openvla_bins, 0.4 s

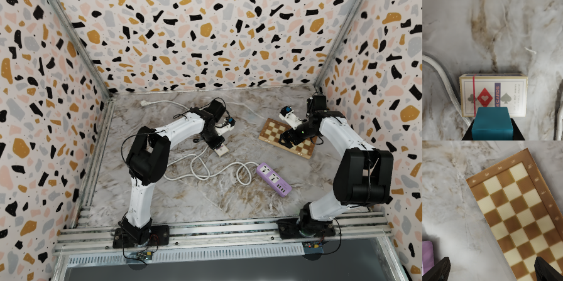R 325 -16 920, -23 20 95, 82 -48 30, 88. L 22 15 967, 25 39 89, 59 67 -46, 28. Camera 879, -2 -54 -84

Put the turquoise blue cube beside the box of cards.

128 128 128 128 128 128 235 128 133 136 129 129 128 47
